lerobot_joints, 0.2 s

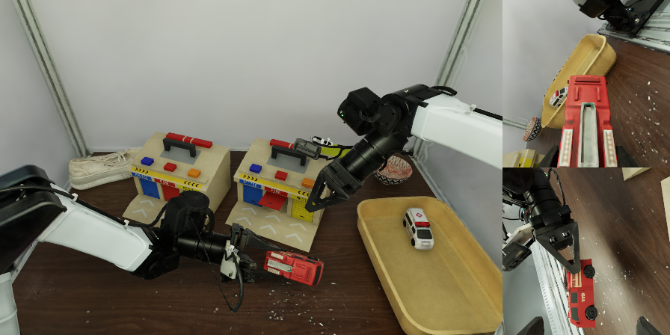R joints 31 101 96 -71 -42 -18, 260 -115 232, -19 66 -73, 75 -38 -54, 68. L joints -51 106 47 41 43 64, 198 -30 137, -10 -97 -23, -61 24 -76, 41. Camera -177 16 669, 78 -1 -63, -1 -100 0
{"right_j1.pos": 30.5, "right_j2.pos": 101.1, "right_j3.pos": 96.3, "right_j4.pos": -71.2, "right_j5.pos": -42.3, "right_j6.pos": -18.5, "right_grip.pos": 77, "left_j1.pos": -51.1, "left_j2.pos": 106.2, "left_j3.pos": 46.8, "left_j4.pos": 41.1, "left_j5.pos": 43.2, "left_j6.pos": 64.3, "left_grip.pos": 46}

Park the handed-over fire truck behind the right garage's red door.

{"right_j1.pos": 27.3, "right_j2.pos": 105.6, "right_j3.pos": 103.3, "right_j4.pos": -71.2, "right_j5.pos": -38.7, "right_j6.pos": -24.0, "right_grip.pos": 78, "left_j1.pos": -53.6, "left_j2.pos": 107.0, "left_j3.pos": 42.1, "left_j4.pos": 55.0, "left_j5.pos": 28.9, "left_j6.pos": 48.6, "left_grip.pos": 0}
